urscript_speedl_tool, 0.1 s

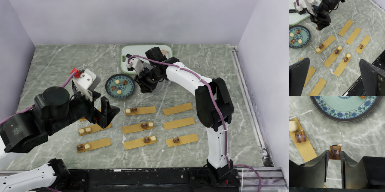R 18 877 574, -57 81 16, 31 3 95, 21. L -101 604 345, 66 32 68, 74 -13 -65, 88. Camera 955, 2 85 52, 100 -3 0

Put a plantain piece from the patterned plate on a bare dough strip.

speedl(in_tool([-0.104, -0.046, -0.090, 0.29, 0.01, -0.33]), a=5) # right
rq_move(201) # right
speedl(in_tool([0.000, 0.000, 0.000, 0.00, 0.00, 0.00]), a=5) # left
rq_move(0) # left
